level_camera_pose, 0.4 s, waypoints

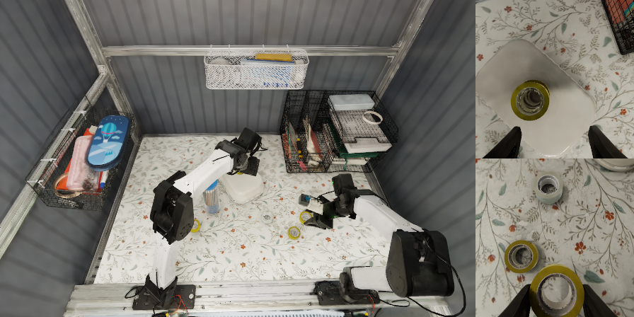R 264 820 381, -54 83 15, 26 -1 97, 48. L 28 738 561, 15 87 48, 95 -1 -30, 69. Camera 889, 0 77 63, 100 0 0
R566705345446583515526499597048 L507684390515587548595499470069

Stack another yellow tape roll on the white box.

R547689361449582525544500590003 L500680354502585553600501495070
